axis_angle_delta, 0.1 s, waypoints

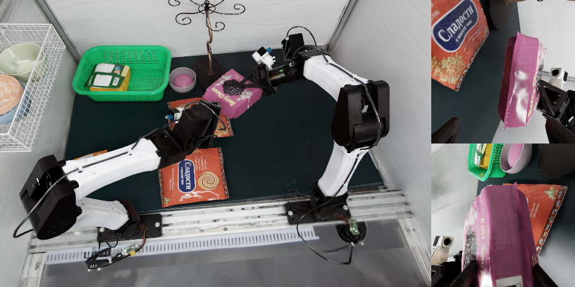R 397 -109 185, 12 86 -49, 24 -51 -83, 55. L 274 12 194, 74 -45 -50, 43 -26 87, 91. Camera -158 37 830, 47 -3 -88, -8 -100 -1

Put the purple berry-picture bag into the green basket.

right position: 0.2 0.0 -0.2; rotation: 0.67 0.42 0.61 0.2; gripper: 1.5
left position: 0.6 -0.2 0.2; rotation: -0.13 0.38 0.91 0.3; gripper: 9.2
